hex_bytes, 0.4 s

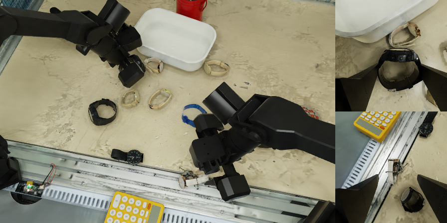R 82 627 184, -43 90 -13, -28 1 96, 69. L -109 677 506, 37 90 23, 52 0 -86, 66. Camera 710, 0 89 46, 100 0 0

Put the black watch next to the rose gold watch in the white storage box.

800800800800800800307A886F15319DB8714F9B4F
